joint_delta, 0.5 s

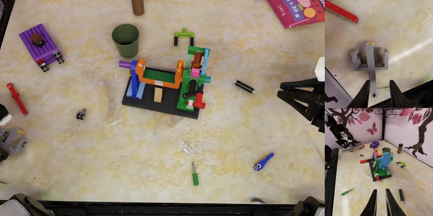R joints -22 66 51 -58 -72 -71, 248 -231 234, 45 84 -30, 88 -47 0, 18. L joints 47 75 46 -59 13 76, 164 429 65, 18 -13 -97, -48 -87 2, 36. Camera -2 12 712, 41 1 -91, 1 -100 -1

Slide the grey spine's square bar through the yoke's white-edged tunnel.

L556528493533442527499
